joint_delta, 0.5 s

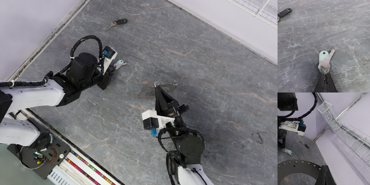R joints 39 118 45 83 -22 -43, 346 60 170, 47 87 16, 54 -43 72, 2. L joints -4 88 25 23 1 1, 356 271 26, 75 -8 -66, -11 -99 0, 4. Camera 169 7 769, 22 16 -96, 58 -81 0

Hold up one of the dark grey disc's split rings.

R500500500500500500498 L497502595314495499499
